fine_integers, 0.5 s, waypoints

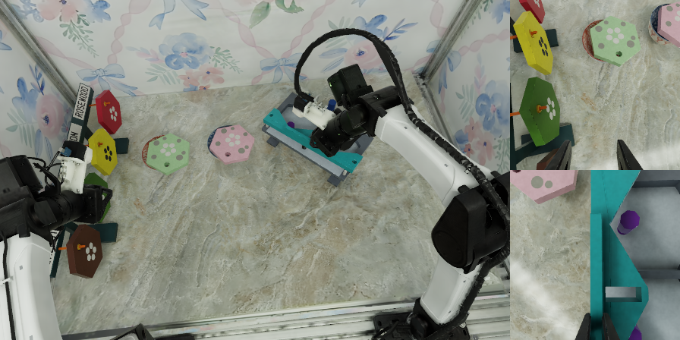R 427 -122 161, 28 35 -90, 73 -69 -4, 9. L 312 364 227, 59 -17 -79, -22 -97 5, 38. Camera 3 52 853, 47 -2 -88, -9 -100 -2
42709,-12247,16122,-26356,-11177,-5882,893,31166,36446,22656,28494,-3003,9656,3833

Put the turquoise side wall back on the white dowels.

43395,-11870,17639,-26141,-11283,-6882,0,31207,36448,22624,28526,-2905,9646,3846
